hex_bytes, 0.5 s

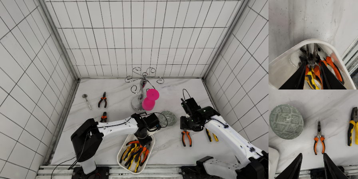R 301 754 355, 4 97 25, 99 -1 -14, 50. L 55 819 293, 17 99 0, 47 -9 -88, 35. Camera 884, -1 76 65, 100 1 0

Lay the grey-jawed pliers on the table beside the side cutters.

80080080080080080077B7FC8068AB800800800A1C
